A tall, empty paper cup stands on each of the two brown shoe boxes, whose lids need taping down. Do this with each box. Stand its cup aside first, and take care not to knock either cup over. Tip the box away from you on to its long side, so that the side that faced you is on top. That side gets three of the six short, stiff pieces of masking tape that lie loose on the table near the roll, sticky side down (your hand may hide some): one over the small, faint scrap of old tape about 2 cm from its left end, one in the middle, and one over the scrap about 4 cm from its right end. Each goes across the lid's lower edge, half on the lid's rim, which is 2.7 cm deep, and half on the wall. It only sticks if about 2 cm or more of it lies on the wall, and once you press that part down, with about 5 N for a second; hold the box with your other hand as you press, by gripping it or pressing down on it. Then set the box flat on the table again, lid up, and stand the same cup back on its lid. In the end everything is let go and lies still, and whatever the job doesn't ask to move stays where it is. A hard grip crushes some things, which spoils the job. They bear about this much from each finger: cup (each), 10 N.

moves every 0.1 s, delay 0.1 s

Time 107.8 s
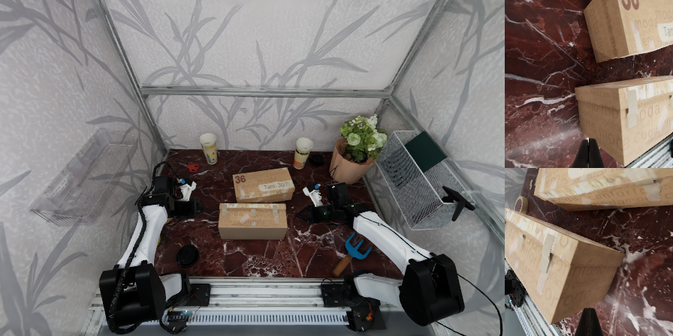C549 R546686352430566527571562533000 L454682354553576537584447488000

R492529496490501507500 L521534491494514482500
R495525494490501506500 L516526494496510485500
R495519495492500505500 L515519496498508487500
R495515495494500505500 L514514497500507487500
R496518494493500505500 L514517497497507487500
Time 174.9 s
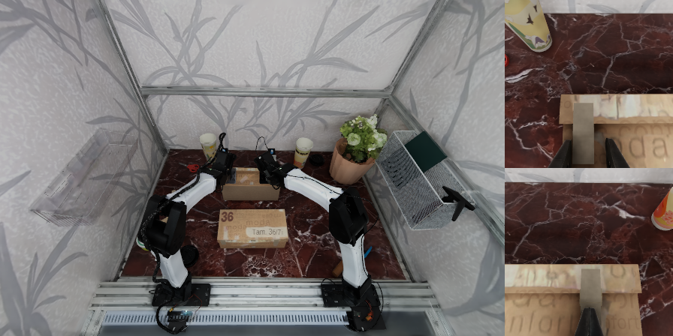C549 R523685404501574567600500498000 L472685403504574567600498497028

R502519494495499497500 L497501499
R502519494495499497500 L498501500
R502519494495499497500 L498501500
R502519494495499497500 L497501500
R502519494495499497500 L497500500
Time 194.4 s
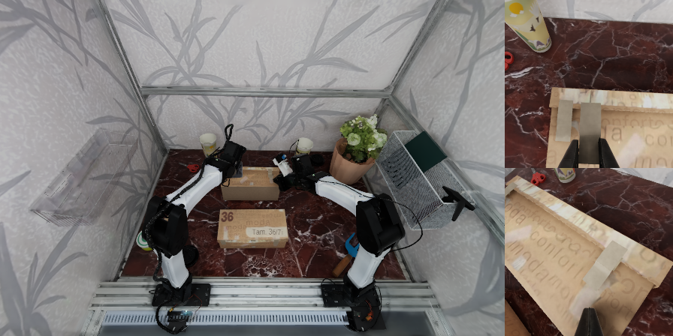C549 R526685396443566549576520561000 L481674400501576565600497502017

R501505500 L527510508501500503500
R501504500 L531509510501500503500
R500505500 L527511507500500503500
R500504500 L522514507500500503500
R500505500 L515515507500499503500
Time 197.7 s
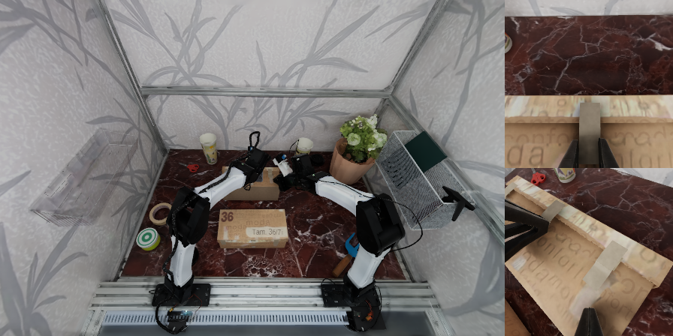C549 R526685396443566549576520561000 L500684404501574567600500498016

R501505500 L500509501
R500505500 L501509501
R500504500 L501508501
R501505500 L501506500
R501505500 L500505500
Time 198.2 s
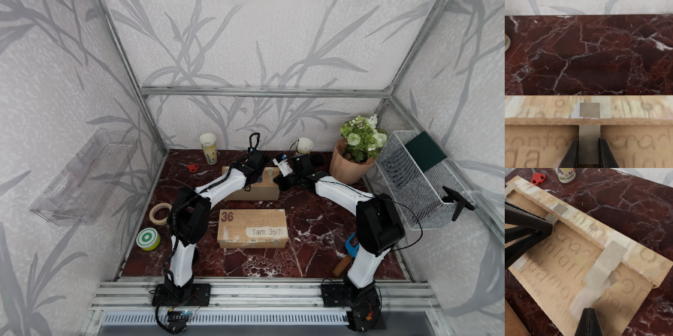C549 R526685396443566549576520561000 L500685404501574567600500498016

R500505500 L500505500
R500504500 L500505500
R500504500 L500505500
R501504500 L501504500
R501504500 L501504499
R501504500 L501504499
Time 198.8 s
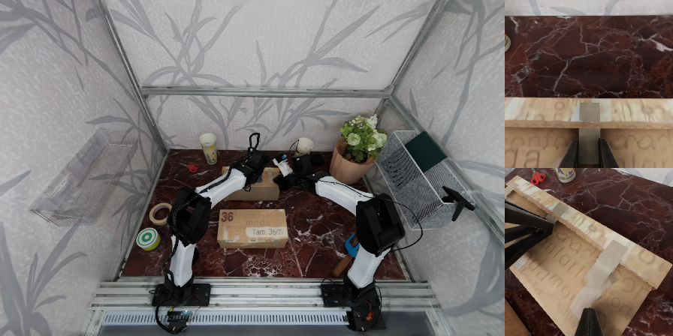C549 R526685396443567549576521561000 L500685404501574568600500499016

R500504500 L500504499
R500504501 L500504499
R500504501 L500503498
R500504501 L501503498
R500504501 L501503498
R500504501 L500503498
R501504501 L500503499
R500504501 L500503499
R500504501 L500503498
R500504501 L500503498
R500504501 L500503498
R500504501 L499503499
R500504501 L499503499
R501504502 L500492500
R502504504 L502484502
R503504505 L502478502
R502504505 L502479502
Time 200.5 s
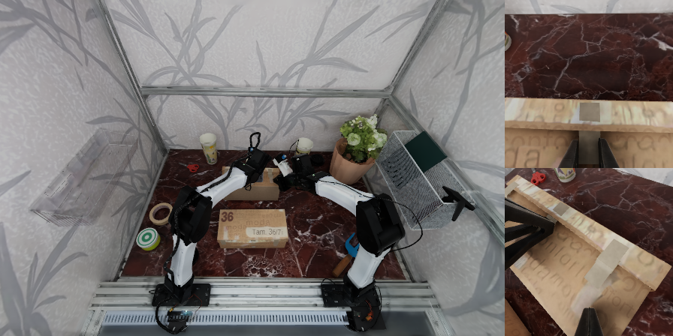C549 R526685396443567548576521561000 L500685404499575566600502499016

R502504505 L502479502503500498500
R502504505 L502479503504500498500
R502504505 L502479504505499498500
R502504505 L501479504505499498500
R502504505 L501479504505499497500
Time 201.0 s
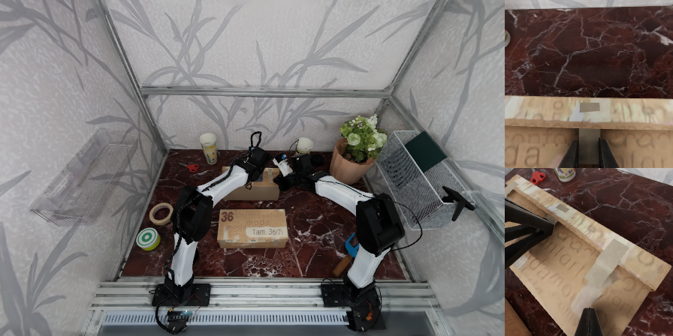C549 R526685396443567548576521561000 L500685404499577563600502499017

R502504505 L500484501505499497500
R502504505 L500488498505500497500
R502504505 L499491496505500498500
R502504505 L498492495505500498500
R502504505 L498495495504500498500
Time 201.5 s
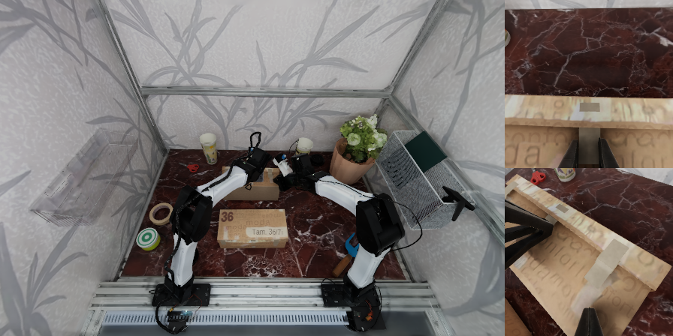C549 R526685396443567548576521561000 L500685404500577564600501499017

R502504505 L499497495503500499500
R502504505 L499499495
R502504505 L499501495
R502504505 L499502495
R502504505 L499504495
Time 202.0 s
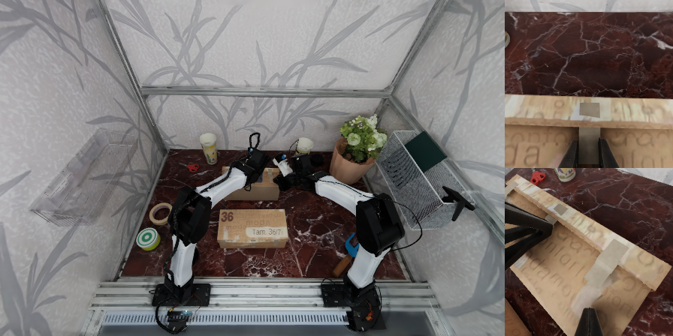C549 R526685396443567548576521561000 L500685404501575566600500499017

R502503505 L499504495
R502504505 L499504495
R502504505 L499504495
R502504505 L499504495
R502504505 L499504495
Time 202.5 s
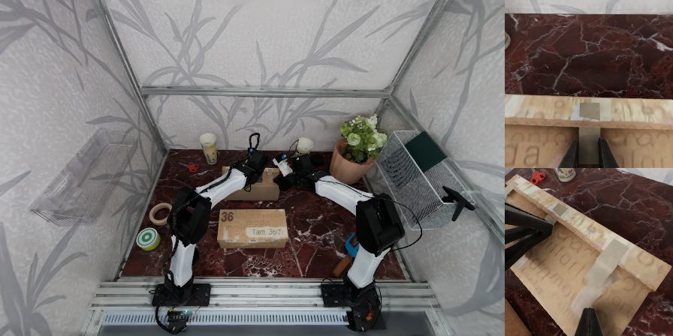C549 R526685396443567548576521561000 L500685404501574567600499500017

R502504505 L499504495
R502503505 L499504495
R502504505 L499504495
R502504505 L499503496
R502504505 L499502497
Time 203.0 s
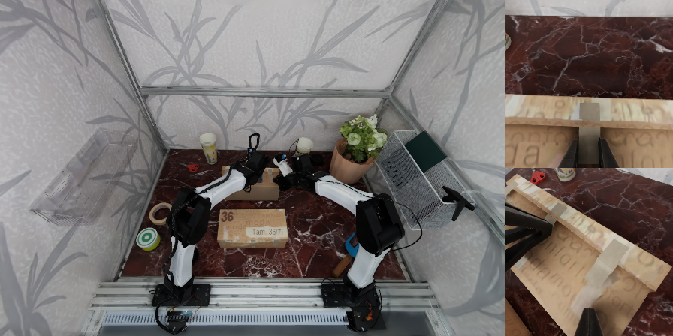C549 R526685396443567548576521561000 L500685404501573568600499500017

R502504505 L499503497
R502504505 L499502497
R502504505 L499502497
R502504505 L499502497
R502504505 L499502497
R502504505 L499502497
R502504505 L499502497
R502504505 L499502498
R502503505 L499502498
R502504505 L499502499
R502504505 L499502499
R502503505 L499502499
R502504505 L499502499
R502504505 L499502499500500501514
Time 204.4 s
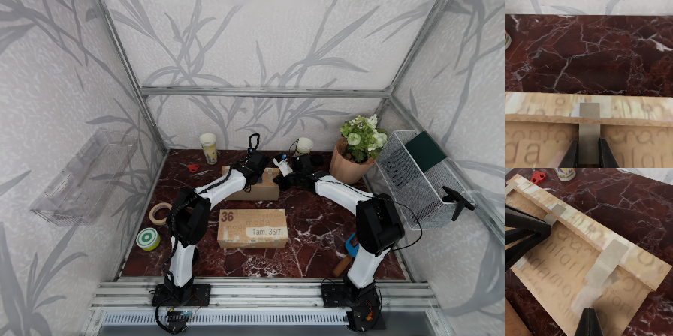C549 R526685395443567548576521561000 L500685403501573568600499500017

R502504505 L499502499500500501513
R502504505 L499502500500500501508
R502504505 L497502502
R502503505 L497502503
R502504505 L497502503
R502504505 L499489508504498498513
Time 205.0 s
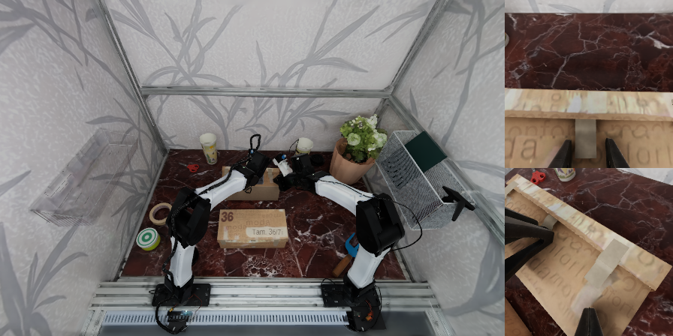C549 R526685395443567548576521561000 L501685402501574568600499498029

R502504505 L503476512508498496513
R502504505 L503476512508498496508
R502504505 L502477513508498496500
R502504505 L501477513508498496500
R502504505 L502477513508498496500
R502504505 L501477513508498496500
R502504505 L502477513508498496500
R502504505 L501478512508498496500
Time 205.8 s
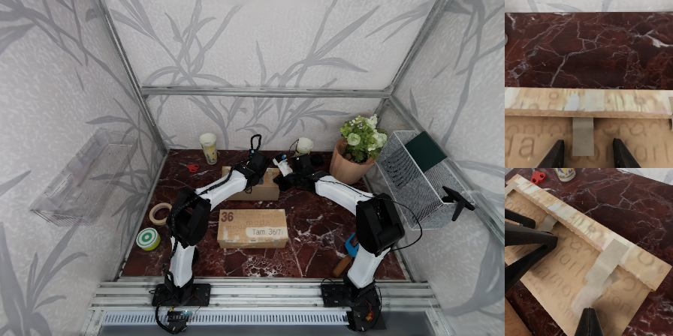C549 R526685396443567548576521561000 L501686402502574567600500498041

R502504505 L502478512508498496500
R502504505 L502481509507498497460
R502504505 L504484506506499497460
R502503505 L504493502503500498481
R502504505 L503500498500500499500
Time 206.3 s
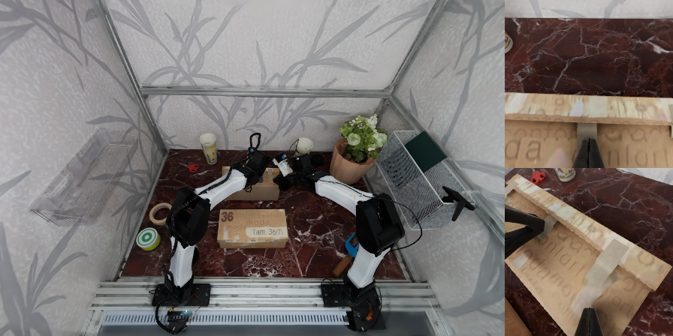C549 R526685396443567548576521561000 L501684403501573569600500500000

R502504505 L502504497499500500500
R502504505 L502507495498501500500
R502503505 L502510494497501501500
R502504505 L501513494497501501500
R502504505 L501515493496501501500
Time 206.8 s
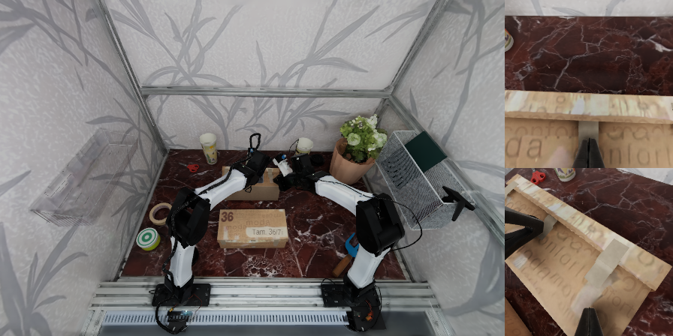C549 R526685396443567548576521561000 L500684402500573568600500500000

R502504505 L502517493496502501500
R502504505 L501519492495502502500
R502504505 L501521492495502502500
R502504505 L502520493495502502500
R502504505 L502520493495502502500
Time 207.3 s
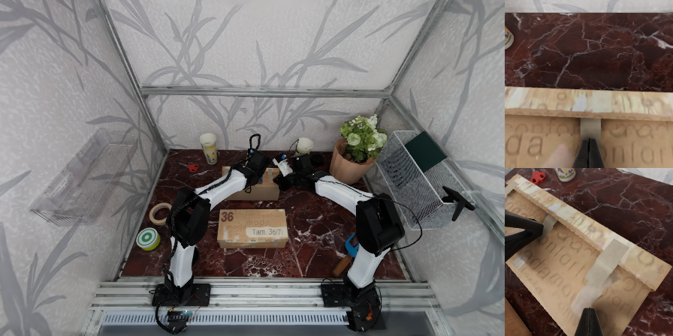C549 R526685396443567548576521561000 L500685402499574567600501500000

R502504505 L502520493495502502500
R502504505 L502520493495502502500
R502504505 L502520493495502502500
R502504505 L502519493495502502500
R502504505 L501519493495502502500
R502504505 L501519493495502502500
R502504505 L501519493495502501500
R502503505 L501519493495502502500
R502504505 L501519493495502502500
R502504505 L502519493494502502500
R502504505 L501519493494502502500
R502504505 L501519493495502502500
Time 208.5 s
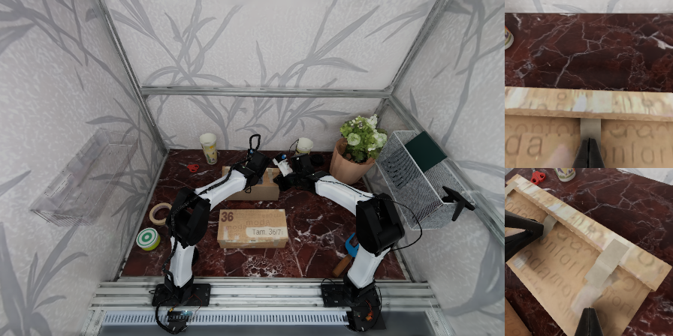C549 R526685396443567548576521561000 L500685402500574568600501500000

R502504505 L502519493495502502500
R502504505 L502519493494502502500
R502504505 L501519493494502502500
R502504505 L501519493494502502500
R502504505 L502519492494502502500
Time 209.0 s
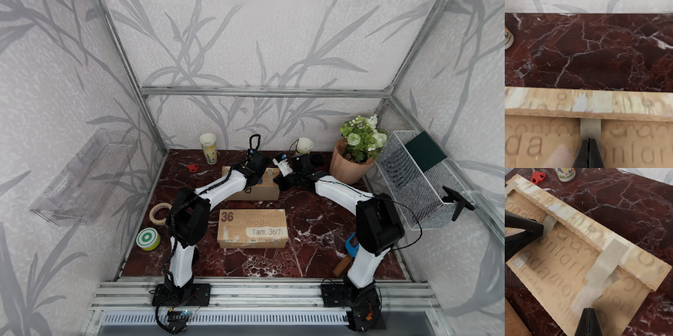C549 R526685396443567548576521561000 L500685402500574568600501500000

R500493507503500501500 L503506498498501500500
R497483509506500503500 L505494504502501498500
R494473511509500504500 L506482509506500496500
R492464513511500506500 L508471514510500494500
R492465512511500506500 L508471514510500494500
R492465513511500506500 L507472513509500495500
R493465513511500506500 L506475511508500495500
R493465513511500506500 L505477509507500496500
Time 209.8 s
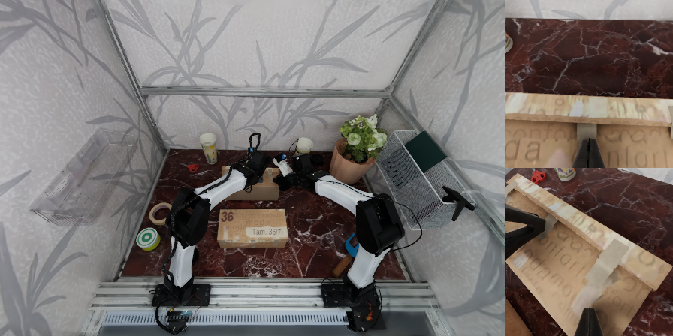C549 R526685395443567548576521561000 L501684403501572569600499500000

R493465513511500506500 L504479508507500496500
R493465513511500506500 L504479508507500497500
R501459513508501508500 L490474506504502493500
R510454515505503510500 L476470502501504490500
R517453514502504511500 L466470499498505488500
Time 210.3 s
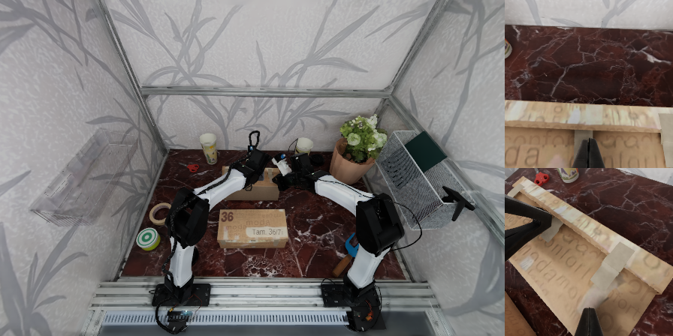C549 R525683395442566547575523562000 L500680405504570572600495500000

R526458512499505511500 L462479494495507487500
R529464510497505510500 L466493489492510487500
R527469507496504510500 L471506485489512489500
R526474507495503510500 L471511484488513489500
R525478506495503510500 L471510484489514488500
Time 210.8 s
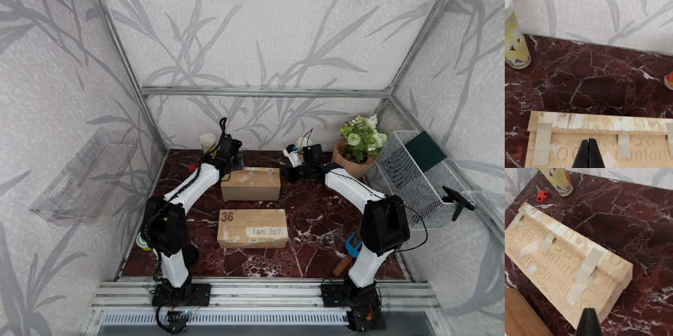C549 R534675398439565545577535554000 L482668407516569571598478499000

R524481507496503510500 L472510483489514487500
R522489507495504510500 L471511483490514486500
R519495508495504510500 L473512482490515485500
R515498509495503509500 L479514482490515486500
R508512509494503510500 L482520482490516484500
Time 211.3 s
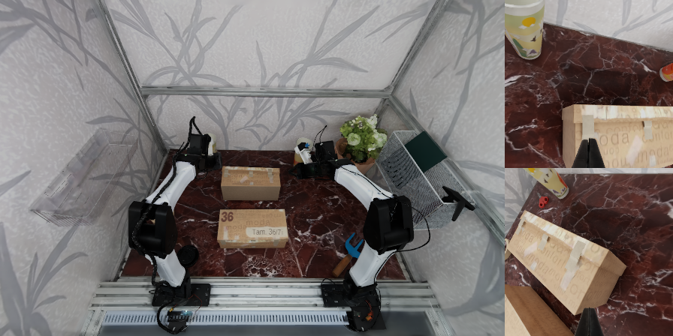C549 R543674398435564541575549544000 L464669406532571563593463495000

R502525509491504511500 L485526482489517482500
R497536508490505512500 L492540484488518480500
R496543508489506512500 L498555485486518478500
R498529510494505510500 L509549486487515483500
R498522512497505509500 L517548486489514483500
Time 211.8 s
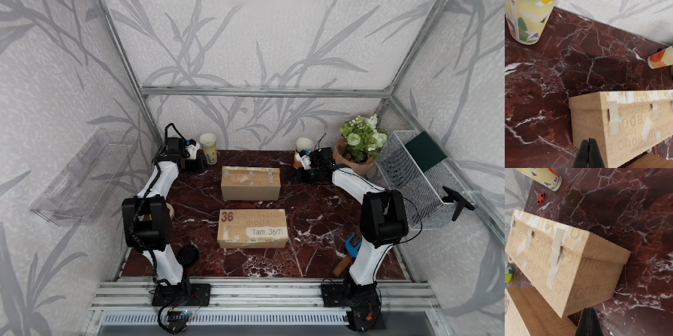C549 R543686397430563533571564530000 L453677404551569552584446489000

R497518513498505509500 L520542489492513484500
R497521512498504509500 L519545491493512483500
R499518510499503507500 L514539492493509487500
R499516509499503506500 L512534492494507488500
R500511509501503506500 L512527493496507489500
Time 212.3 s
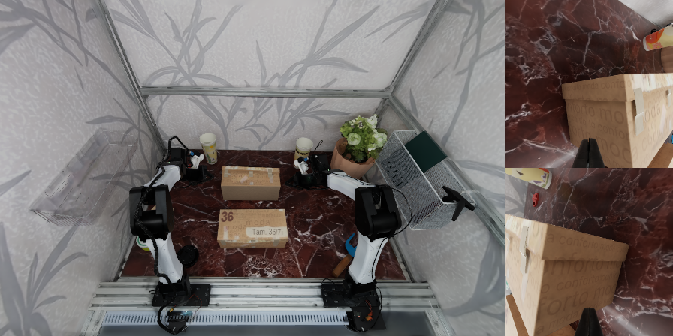C549 R541695398427561530567571519000 L457691402565565540574434487000

R500511510501503506500 L512527493496507489500
R500513508501502505500 L510530492494506489500
R500512508501502504500 L509528490494505490500
R501509508502501503500 L509524490494505491500
R502508508502501503500 L509521490495505492500
